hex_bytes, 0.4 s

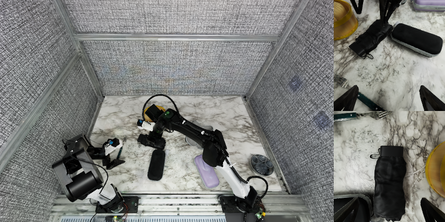R -80 782 456, -38 92 10, 26 0 97, 91. L -241 772 340, 74 61 27, 35 -1 -94, 91. Camera 877, 0 77 64, 100 0 0

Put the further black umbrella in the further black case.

8308119877DF80F7F226C800800800800800800000
